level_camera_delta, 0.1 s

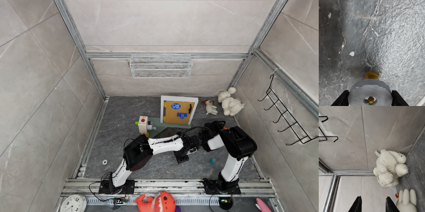R 439 753 474, 86 0 51, 0 100 0, 32. L 132 852 283, 3 100 2, 31 1 -95, 52. Camera 901, 0 77 64, 100 0 0

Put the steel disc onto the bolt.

R500500500500500500499 L497506498499500501459
